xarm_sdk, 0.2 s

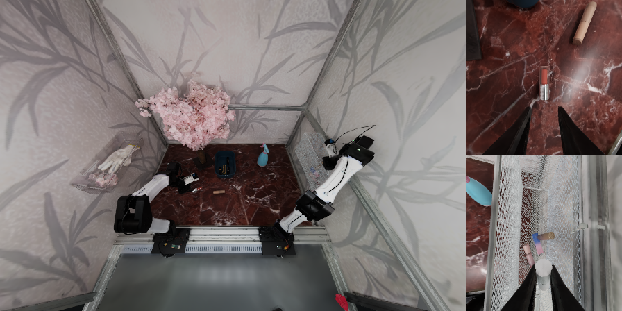R 274 -551 345, 49 -22 -85, 2 -97 26, 21. L 266 238 76, 18 -37 -91, -89 -45 0, 40. Camera -131 -36 899, 64 -2 -77, -1 -100 2
right.set_servo_cartesian([274.1, -550.6, 344.5, 163.0, -27.8, 9.4])
right.set_gripper_position(197)
left.set_servo_cartesian([266.2, 237.6, 76.4, 179.8, -24.6, -63.2])
left.set_gripper_position(371)

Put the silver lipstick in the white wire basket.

right.set_servo_cartesian([275.9, -552.4, 346.4, 162.4, -28.2, 8.2])
right.set_gripper_position(129)
left.set_servo_cartesian([266.2, 237.3, 76.5, 179.8, -24.6, -63.2])
